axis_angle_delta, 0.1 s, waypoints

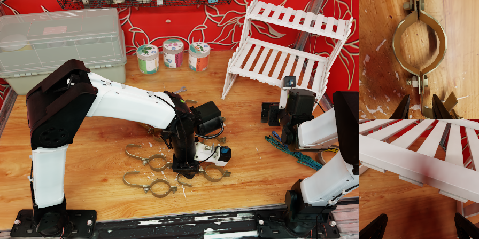R 352 -335 72, 88 -16 -46, -12 -99 12, 91. L 145 -38 26, -2 -16 -99, -100 6 1, 30. Camera -254 -4 708, 65 -1 -76, 0 -100 1

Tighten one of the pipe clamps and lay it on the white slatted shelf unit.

right position: 0.0 0.0 0.0
left position: 0.0 0.3 -1.0; rotation: -0.04 -0.16 0.99 0.5; gripper: 3.0
